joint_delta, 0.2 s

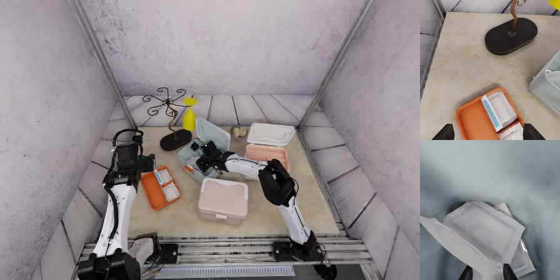R joints 45 131 99 -16 -2 -5, 423 120 78, 46 50 -73, 76 -65 3, 29. L joints 10 62 56 -35 5 3, 329 349 245, 75 5 -65, 7 -100 0, 60. Camera -121 75 900, 65 -2 -76, -2 -100 1

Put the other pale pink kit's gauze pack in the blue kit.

R499493517451496495501
